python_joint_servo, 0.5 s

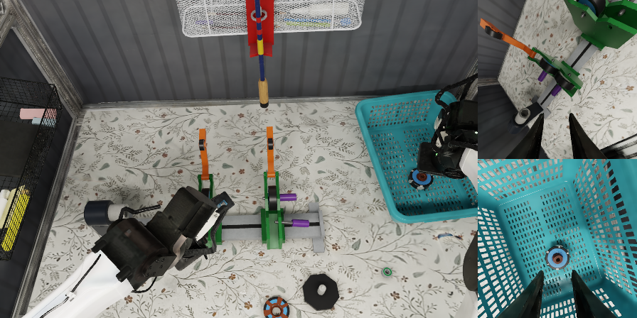R joints -14 115 90 -39 1 -1, 470 -408 97, 40 -10 -91, -21 -98 1, 40. L joints -42 76 70 -59 -21 17, 266 150 212, 52 1 -85, -69 -58 -43, 33. Camera -16 -7 924, 53 7 -85, 2 -100 -7
right.servo_j([-0.241, 2.011, 1.563, -0.687, 0.012, -0.010])
right.gripper.move(0.040)
left.servo_j([-0.725, 1.332, 1.216, -1.037, -0.362, 0.302])
left.gripper.move(0.033)

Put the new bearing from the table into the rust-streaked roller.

right.servo_j([-0.126, 1.543, 1.243, -0.903, 0.002, -0.107])
left.gripper.move(0.034)
